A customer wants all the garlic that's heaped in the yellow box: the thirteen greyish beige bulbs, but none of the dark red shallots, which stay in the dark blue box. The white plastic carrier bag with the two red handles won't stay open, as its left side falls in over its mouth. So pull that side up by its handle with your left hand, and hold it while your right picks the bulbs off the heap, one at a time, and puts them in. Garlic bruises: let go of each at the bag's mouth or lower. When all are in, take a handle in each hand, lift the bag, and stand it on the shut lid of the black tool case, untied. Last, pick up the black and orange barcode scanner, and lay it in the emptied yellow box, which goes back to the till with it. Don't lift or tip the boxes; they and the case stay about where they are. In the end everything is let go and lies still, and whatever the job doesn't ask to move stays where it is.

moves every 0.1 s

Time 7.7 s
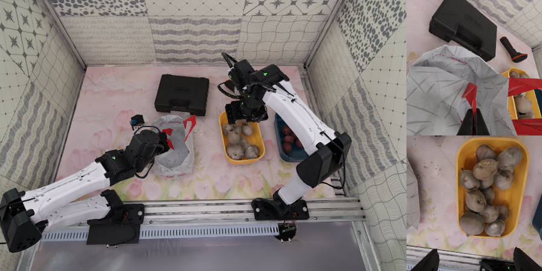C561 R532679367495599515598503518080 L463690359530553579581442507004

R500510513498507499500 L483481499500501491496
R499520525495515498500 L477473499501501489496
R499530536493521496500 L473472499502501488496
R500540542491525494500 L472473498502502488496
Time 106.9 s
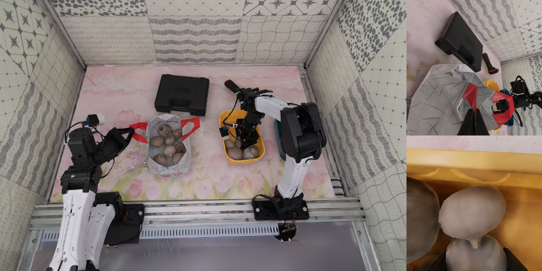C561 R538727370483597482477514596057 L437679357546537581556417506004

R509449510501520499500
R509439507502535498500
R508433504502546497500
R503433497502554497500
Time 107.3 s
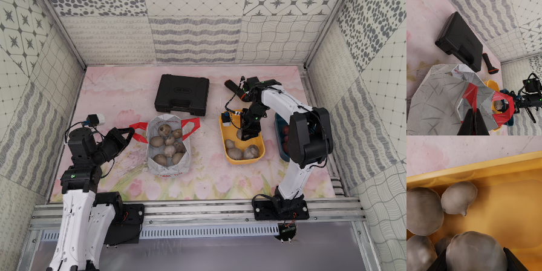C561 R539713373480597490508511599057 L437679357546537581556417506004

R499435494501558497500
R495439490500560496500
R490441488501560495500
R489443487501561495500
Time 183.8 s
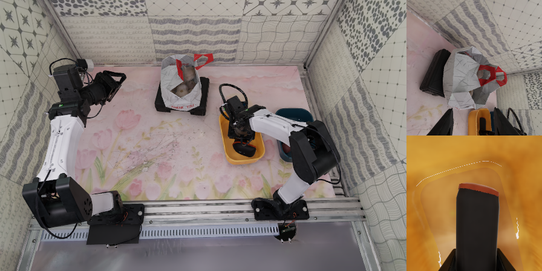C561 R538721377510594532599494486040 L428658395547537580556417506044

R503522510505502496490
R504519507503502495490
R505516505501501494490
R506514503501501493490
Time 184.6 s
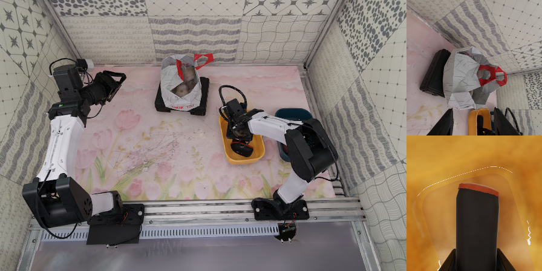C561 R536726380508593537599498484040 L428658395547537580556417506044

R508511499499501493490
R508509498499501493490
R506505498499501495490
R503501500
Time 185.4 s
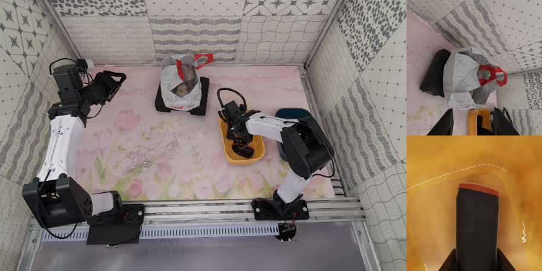C561 R538728380514592536598492483040 L428658395547537580556417506044

R500500499499500500523
R500500500500500500521
hold
hold
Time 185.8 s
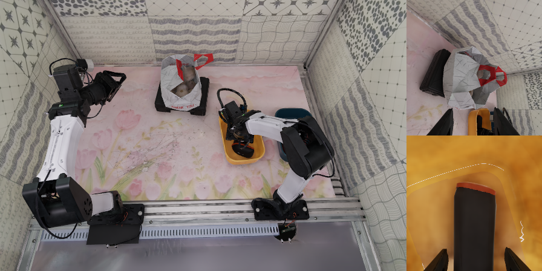C561 R539728380515592536598491483061 L428658395547537580556417506044

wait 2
R497491497
R496481493
R494465487
R493452483
R494442481
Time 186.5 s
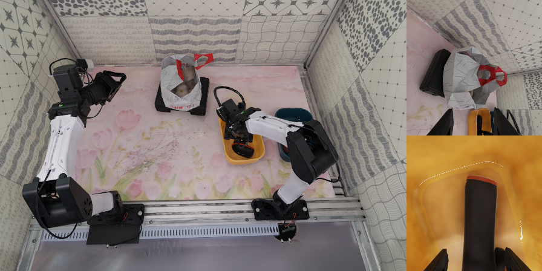C561 R536719377513592536598492485061 L428658395547537580556417506044

R496442478
R500446475
R502449472498502498500
R504454473497502498500
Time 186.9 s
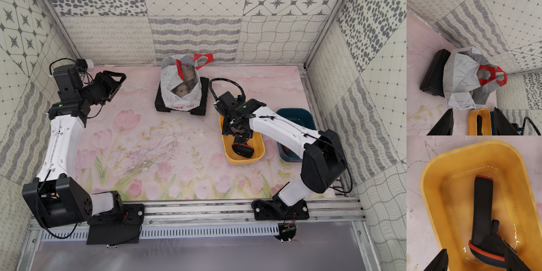C561 R532702372512592538599494485061 L428658395547537580556417506044

R505457475498502498500
R507472481498502498500
R509485486
R509494491
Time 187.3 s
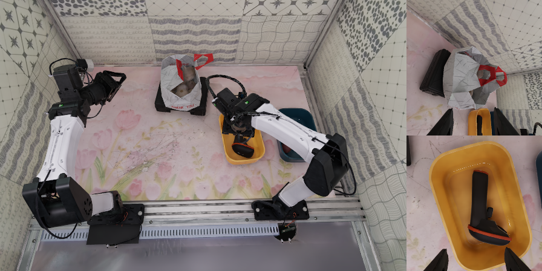C561 R532695368513592536598492484061 L428658395547537580556417506044

R507495494
R505494497
R504494498
R503494499
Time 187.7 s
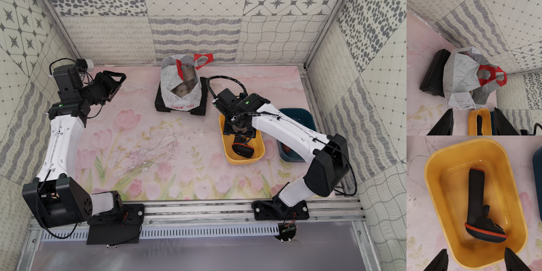C561 R533694367514593535598491484061 L428658395547537580556417506044

R502496499
R501498500
hold
hold
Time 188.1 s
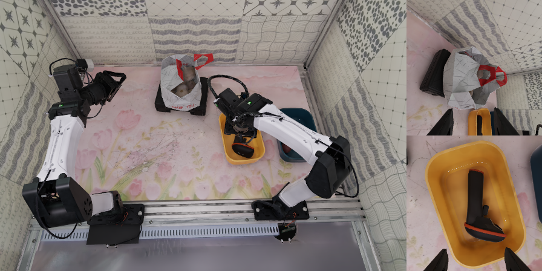C561 R533693367514592536598492484061 L428658395547537580556417506044

hold
hold
hold
hold
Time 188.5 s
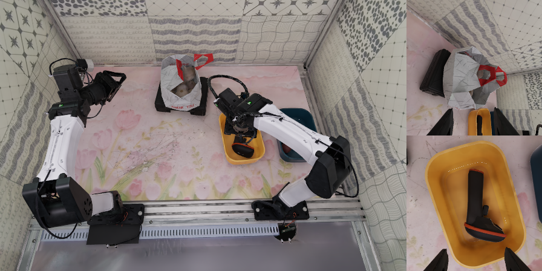C561 R533693367514592536598492484061 L428658395547537580556417506044

hold
hold
hold
hold
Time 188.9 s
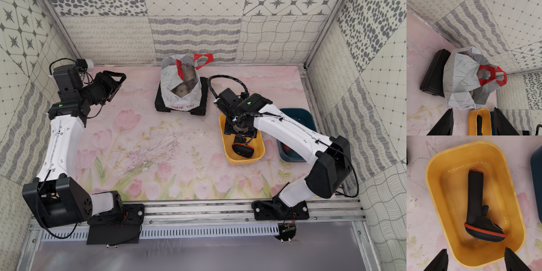C561 R533693367514592536598492484061 L428658395547537580556417506044

hold
hold
hold
hold
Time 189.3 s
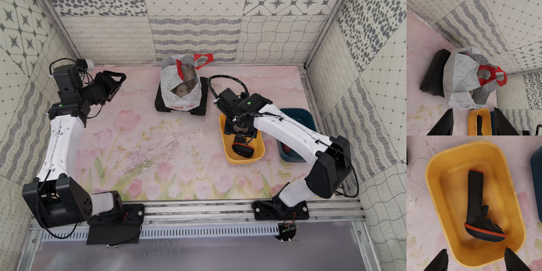C561 R533693367514592536598492484061 L428658395547537580556417506044

done
